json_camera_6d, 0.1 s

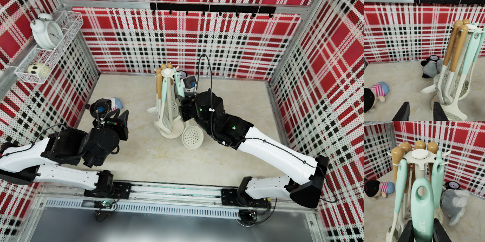R 3 -89 684, -48 -56 68, 87 -43 26, 19. L -205 -28 643, 21 -70 68, 98 18 -12, 30. Camera 885, 1 -56 -83
{"right": {"position": [0.003, -0.089, 0.684], "rotation": [-0.146, -0.709, -0.690, 0.866, -0.429, 0.258], "gripper": 0.019}, "left": {"position": [-0.205, -0.028, 0.643], "rotation": [0.039, -0.691, -0.722, 0.977, 0.177, -0.118], "gripper": 0.030}}

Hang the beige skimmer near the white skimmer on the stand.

{"right": {"position": [0.002, -0.089, 0.685], "rotation": [-0.148, -0.708, -0.690, 0.865, -0.431, 0.257], "gripper": 0.000}, "left": {"position": [-0.205, -0.028, 0.643], "rotation": [0.039, -0.691, -0.722, 0.977, 0.178, -0.117], "gripper": 0.030}}
